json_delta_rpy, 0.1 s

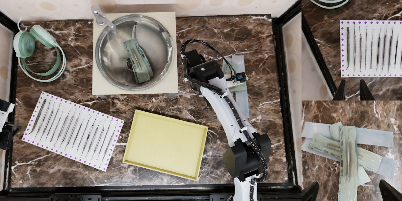R 438 -242 82, 7 -57 -82, -99 -15 2, 94. L 292 482 151, 30 -12 -95, -34 -94 1, 20. Camera 282 2 885, 13 1 -99, -1 -100 -2

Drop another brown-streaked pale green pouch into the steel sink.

{"right": {"grip": 0.97}, "left": {"grip": 0.22}}
